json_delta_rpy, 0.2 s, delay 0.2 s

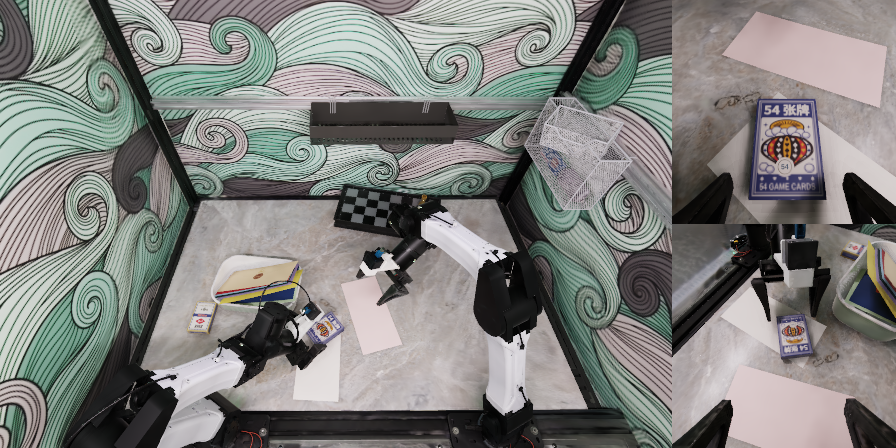R 287 -35 152, -39 67 -63, 86 50 -1, 84. L 214 113 39, 43 -61 -67, -80 -60 2, 85. Camera -128 53 884, 65 0 -76, -1 -100 0

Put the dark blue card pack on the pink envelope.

{"right": {"position": {"x": -0.1, "y": -0.6, "z": -0.1}, "rotation": {"roll": -0.2, "pitch": -0.1, "yaw": 0.1}, "grip": 0.94}, "left": {"position": {"x": 0.4, "y": 0.2, "z": -3.9}, "rotation": {"roll": -0.1, "pitch": -0.1, "yaw": 0.0}, "grip": 0.95}}
